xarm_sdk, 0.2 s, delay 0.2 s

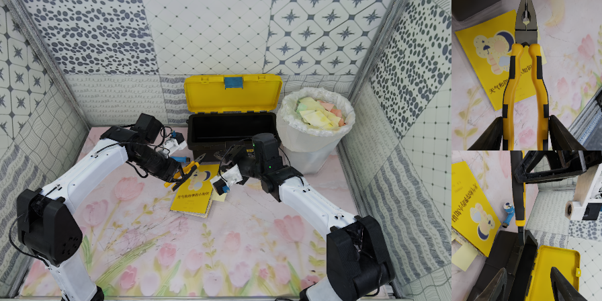R 385 -51 220, 50 75 -43, 31 31 90, 48. L 355 90 180, 9 -49 -86, -55 -75 37, 48. Camera -111 -64 884, 63 0 -78, 0 -100 0
right.set_servo_cartesian([384.5, -51.4, 220.3, 115.7, -4.3, 144.2])
right.set_gripper_position(469)
left.set_servo_cartesian([355.3, 90.0, 179.5, 156.8, -19.8, -28.2])
left.set_gripper_position(465)

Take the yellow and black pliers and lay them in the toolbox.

right.set_servo_cartesian([384.6, -51.2, 220.1, 115.7, -4.3, 144.2])
right.set_gripper_position(465)
left.set_servo_cartesian([348.3, 62.8, 201.7, 153.1, -22.0, -32.2])
left.set_gripper_position(292)
